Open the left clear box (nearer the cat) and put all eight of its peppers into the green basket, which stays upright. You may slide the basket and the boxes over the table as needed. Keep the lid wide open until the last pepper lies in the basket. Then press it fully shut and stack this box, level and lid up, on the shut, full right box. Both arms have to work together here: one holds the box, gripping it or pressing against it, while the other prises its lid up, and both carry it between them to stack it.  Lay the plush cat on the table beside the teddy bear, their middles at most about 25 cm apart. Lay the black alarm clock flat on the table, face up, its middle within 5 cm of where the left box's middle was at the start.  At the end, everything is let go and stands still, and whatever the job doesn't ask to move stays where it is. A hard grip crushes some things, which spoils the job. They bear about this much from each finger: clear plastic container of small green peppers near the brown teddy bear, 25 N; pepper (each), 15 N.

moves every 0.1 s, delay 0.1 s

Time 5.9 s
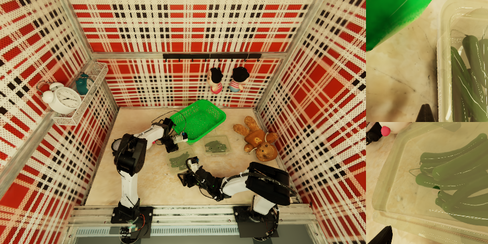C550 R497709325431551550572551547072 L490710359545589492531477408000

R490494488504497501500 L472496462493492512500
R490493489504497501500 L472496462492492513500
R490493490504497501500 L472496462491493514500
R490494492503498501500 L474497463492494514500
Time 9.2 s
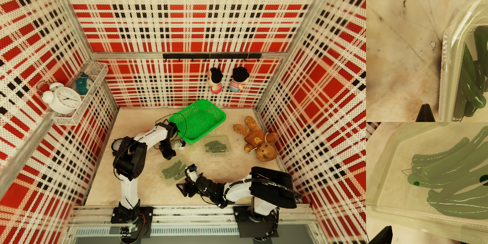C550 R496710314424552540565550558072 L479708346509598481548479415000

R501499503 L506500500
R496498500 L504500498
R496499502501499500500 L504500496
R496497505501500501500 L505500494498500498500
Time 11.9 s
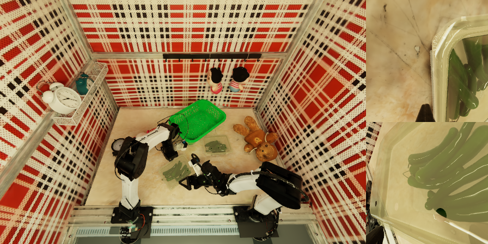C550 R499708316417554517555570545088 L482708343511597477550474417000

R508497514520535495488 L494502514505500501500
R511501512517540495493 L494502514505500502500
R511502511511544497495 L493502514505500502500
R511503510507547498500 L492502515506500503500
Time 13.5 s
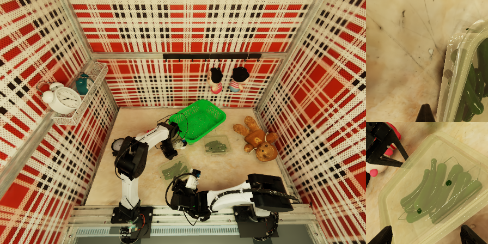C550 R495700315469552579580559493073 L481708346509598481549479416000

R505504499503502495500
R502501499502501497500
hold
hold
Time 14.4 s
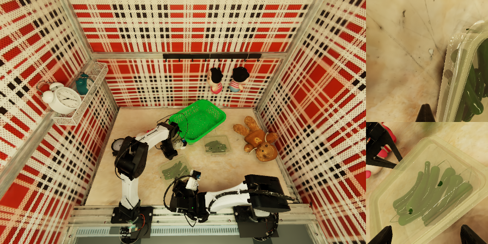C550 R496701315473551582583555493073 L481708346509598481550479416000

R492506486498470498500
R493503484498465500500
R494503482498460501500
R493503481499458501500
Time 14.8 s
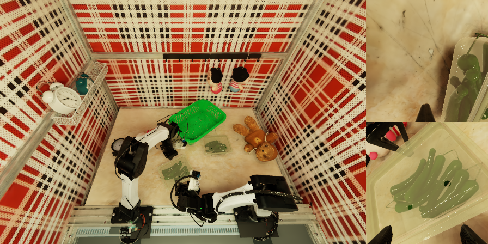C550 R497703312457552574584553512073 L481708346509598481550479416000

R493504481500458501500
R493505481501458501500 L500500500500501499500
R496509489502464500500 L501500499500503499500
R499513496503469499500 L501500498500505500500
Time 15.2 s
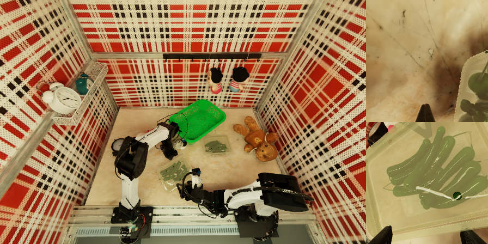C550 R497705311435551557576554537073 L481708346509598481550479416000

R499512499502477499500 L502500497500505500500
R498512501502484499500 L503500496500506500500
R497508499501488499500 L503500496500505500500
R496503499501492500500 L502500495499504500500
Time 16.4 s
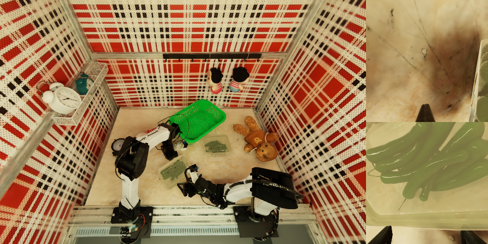C550 R497711314428554544569550552073 L482709344509597480546478414000

R493486505502499507500 L504497484495502499500
R492484505502499508500 L503497482494502499500
R492484503499497509500 L503497484495502499500
R491484501496496510500 L503497486496502499500
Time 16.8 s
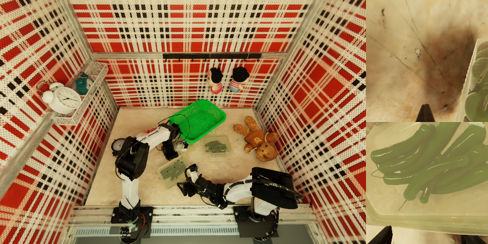C550 R497710315428553544569551552073 L482709343509597478546476414000

R491483500492495512506 L503497486496502499500
R491480500489494513506 L503497487496502499500
R491477500487493514510 L502497487496502499500
R491474499486492514507 L502497488497502499500
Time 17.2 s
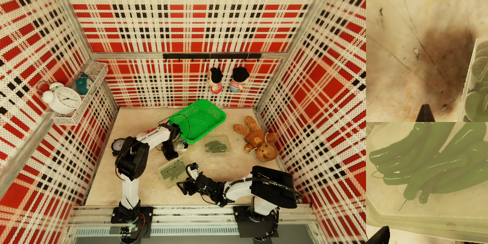C550 R497710315425554539566557548079 L482709343509597477546475415000

R492473501487492513509 L502498489497502499500
R493473503489493512506 L502497491
R492474504493494511506 L503498493499502500500
R493475505496495510500 L502499495
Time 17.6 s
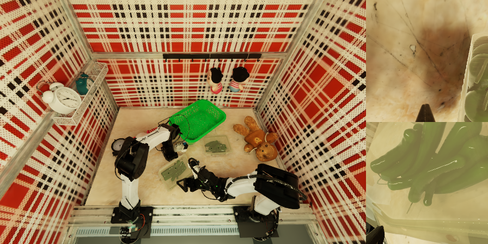C550 R497709315421555528562567541089 L482708341509597476546475415000

R492478501498495509500 L502500500501501500500
R493481498499494508500 L501501504502501500500
R493483494499492507500 L500502507504501500500
R493486490499491506500 L500502511505501500500
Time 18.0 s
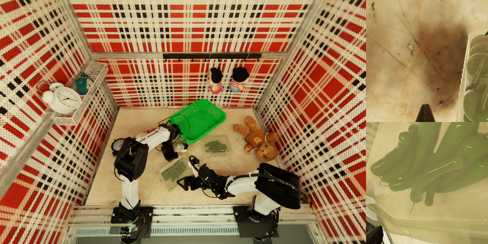C550 R497708316420555524560570539091 L482708341509597476545475415000

R500486503504498504500 L499502513505501500500
R506487517508505502500 L498502515505500500500
R508489512514514500489 L498502515505500501500
R509492505520521498489 L498502515505500501500
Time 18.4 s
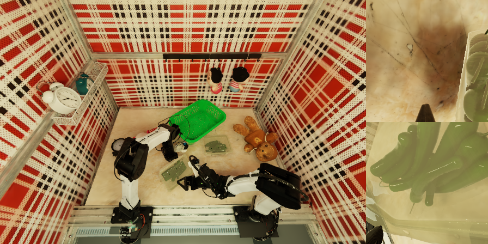C550 R498709316421556525561569538089 L482708341509597476545475414000

R510493501520529497488 L498502515504499501500
R511493501517534499494 L498502515504499501500
R510492507511539501494 L497502516505498501500
R508493508507542502500 L497502517505498501500
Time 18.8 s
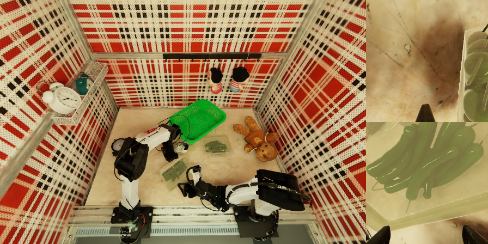C550 R499709312433555551574558535076 L482708341509597476544474414000

R502490508504542504500 L497502516505499501500
R502490505503541504500 L497502515505499501500
R506493503501536501506 L497504511503499501500
R510494502501531498506 L496504507
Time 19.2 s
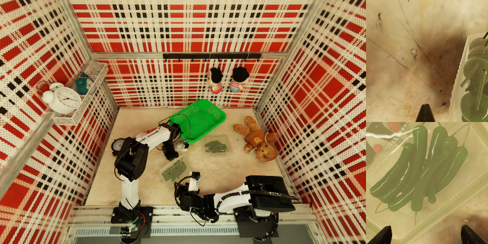C550 R494706311455550574580559509074 L483707343509597479544477413000

R511490505500523495500 L497502504
R510487506501517493496 L499500501
R512492506500511494500
R513499504501506494500
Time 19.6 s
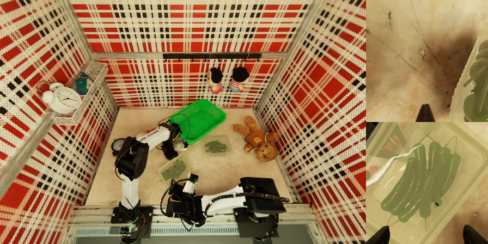C550 R492701312472550582580559491077 L482708344509598480545478413000

R514505503500503495500
R510505502500502496500
R507504502500501497500
R506503502
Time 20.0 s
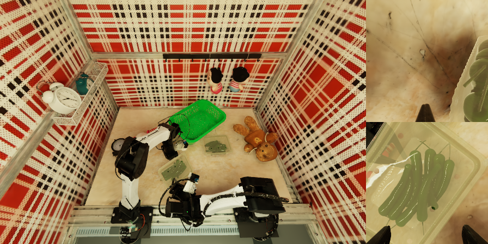C550 R494701312476551583581557488075 L482708344509598480545478413000

R504503502
R503502502
R503502501
R503502501
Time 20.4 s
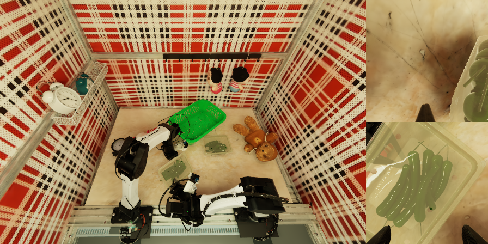C550 R494701312477551583582556488075 L482708344509598480545478413000

R502502501
R502502501
hold
hold
hold
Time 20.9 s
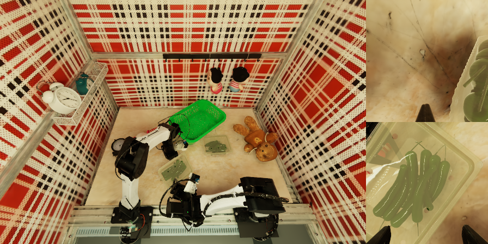C550 R495701312478552583583555488075 L482708344509598480545478413000

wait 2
L499499501
L498499502
L496499502500498500500
L494500503
L492500504500497500500
L491500504500496500500
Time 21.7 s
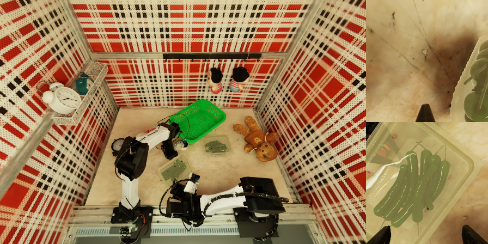C550 R495701312477551583582555488075 L481708345509598480545478413000

L491500504500496500500
L492500504500496500500
L491500505500496500500
L490500505500495500500
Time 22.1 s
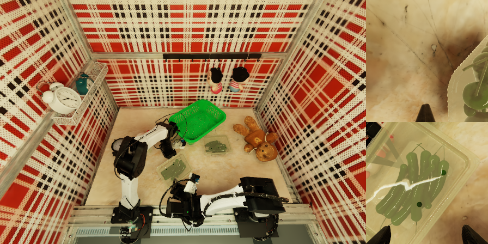C550 R495701312477551583583555488075 L479708347510598481548479415000

L489500506500495500500
L489500507500494500500
L489500507500494500500
L489500507500494500500
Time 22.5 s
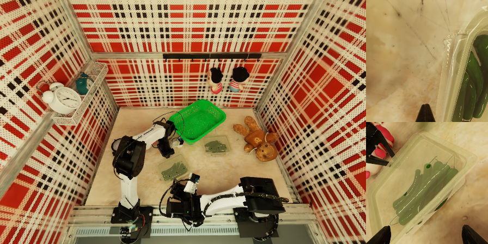C550 R495701312477551583583555488075 L476708348510598481552479417000

L489500508500494500500
L489500508500494500500
L490501508499494500500
L491502506499495500500
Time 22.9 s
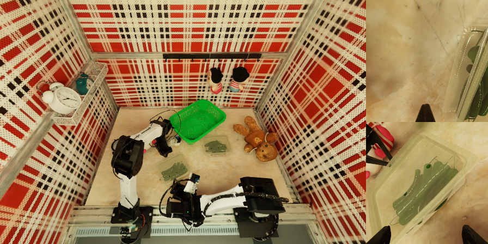C550 R495701312477551583583555488075 L473708351511598483556479420000

L494502504499496500500
L495504501498497501500
L497504500498497501500
L498504500498498501500
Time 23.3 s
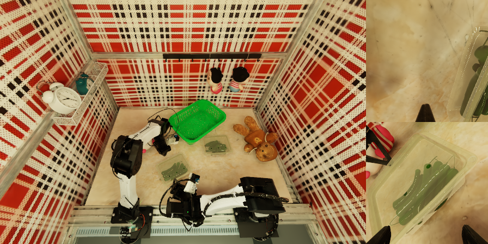C550 R495701312477551583583555488075 L472707352512598484558480421000

L497505499498498501500
L497505499498498501500
L497505499498498501500
L498505499
L498504499
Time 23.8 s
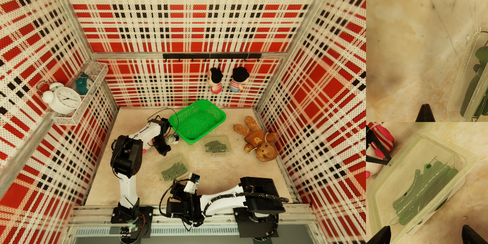C550 R495701312477551583583555488075 L471707352512598483559479422000

L499502499
hold
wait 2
R496501498500492498495
R492503496500484496495
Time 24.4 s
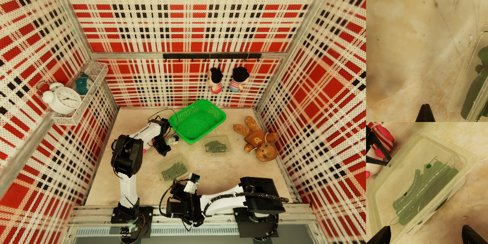C550 R495702312477551583583555489074 L471708352512598483559479422000

R491504494499476497500
R486497492498471501500
R483492491498467504500 L502500498499502500500
R479490490499464506500 L504500497500503500500
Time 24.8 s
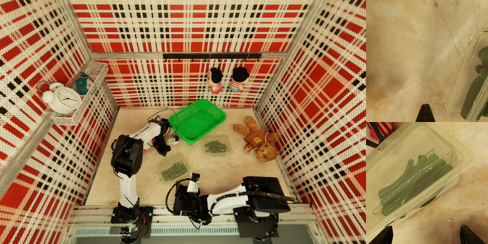C550 R498707312467554577589546505071 L471708352512598482559479422000

R478490488499462507500 L507500496500505500500
R477488486500460508500 L510500495500507500500
R476486488500460509500 L512500495500509500500
R476485490501461510500 L515500494500510500500
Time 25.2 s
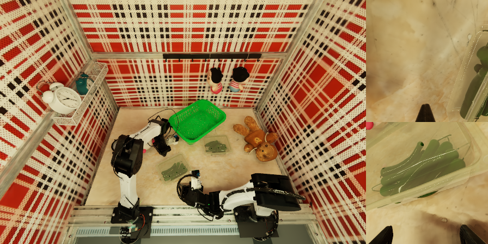C550 R500711312447558562584544531071 L472708352511598482558479422000

R478487499501468511500 L515500494500510500500
R480489505502474511500 L514500496501510500500
R479487506502481510500 L513499497501509500500
R479489503501485508500 L512499498501508500500
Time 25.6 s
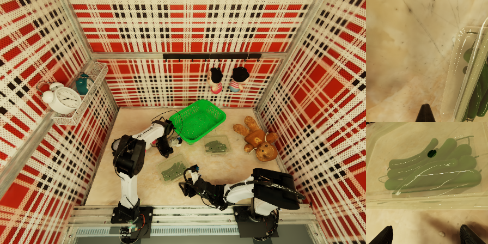C550 R499712316433556548574547548071 L475708349510597480552478418000

R480488499501489507500 L510499498501506500500
R481488499500492506500 L508499497501505500500
R482488498500494506500 L506499498501504500500
R484488498500495506500 L505499498501503500500
